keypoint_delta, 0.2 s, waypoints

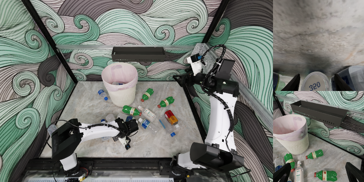R 246 383 451, -53 35 77, 82 0 57, 94. L -129 772 265, -26 91 33, -81 -2 -58, 63. Camera 801, 0 76 65, 100 0 0

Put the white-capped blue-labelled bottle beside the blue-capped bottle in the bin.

R500500499499500501499500501 L501502502538501530462498477
